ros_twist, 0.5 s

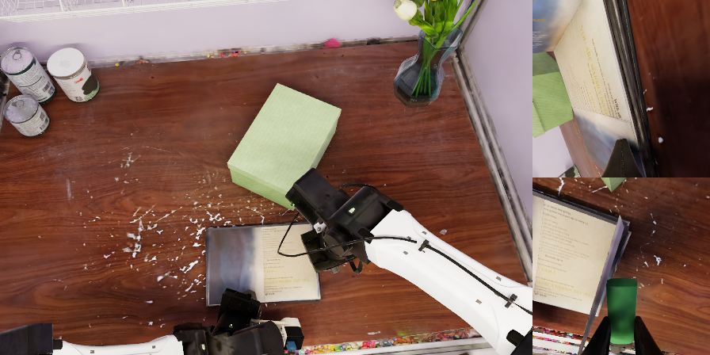R 235 -103 107, 15 2 -99, 38 -93 3, 23. L 167 42 34, 68 -22 -70, -67 21 -71, 0. Camera 9 -6 874, 43 2 -90, 1 -100 -2

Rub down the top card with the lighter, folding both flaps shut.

right_twist: {linear: {x: 0.002, y: 0.103, z: -0.042}, angular: {x: 0.02, y: 0.00, z: -0.01}}
right_gripper: {position: 0.000}
left_twist: {linear: {x: 0.003, y: -0.001, z: 0.000}, angular: {x: 0.00, y: 0.00, z: 0.00}}
left_gripper: {position: 0.000}
